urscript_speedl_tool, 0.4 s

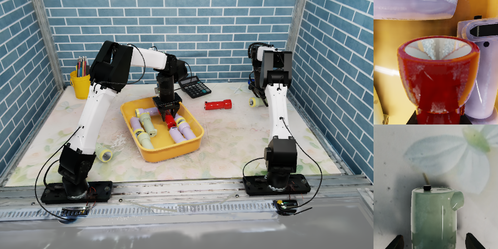R 360 643 1125, 26 97 5, 32 -3 -95, 61. L -71 618 943, 2 100 4, 92 -3 40, 36. Camera 664, 0 57 82, 100 -1 0

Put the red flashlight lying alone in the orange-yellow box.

speedl(in_tool([0.000, 0.000, 0.001, 0.00, 0.00, 0.00]), a=5) # right
rq_move(87) # right
speedl(in_tool([0.001, -0.002, 0.003, 0.00, 0.00, 0.02]), a=5) # left
rq_move(255) # left
